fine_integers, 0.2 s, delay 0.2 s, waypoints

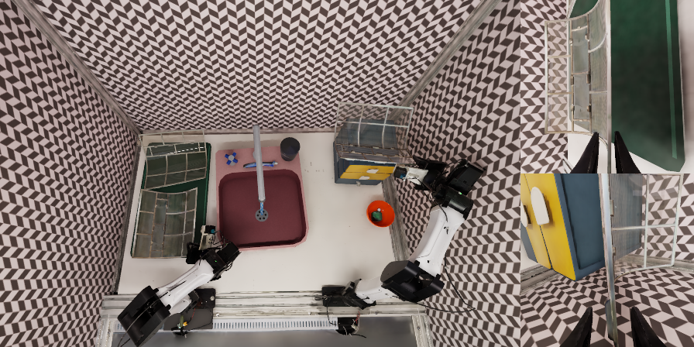R 432 -504 290, 78 7 -62, 63 -13 77, 33. L 192 297 79, 50 64 -59, -2 -67 -74, 14. Camera 89 27 1150, 35 0 -94, -1 -100 0
43185,-50395,29038,18040,16401,9421,3274,19215,29718,7887,-22450,2897,-5962,1365

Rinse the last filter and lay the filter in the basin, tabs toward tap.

43136,-50621,29165,18103,16258,9367,0,18929,29999,7323,-22498,2879,-5848,3780
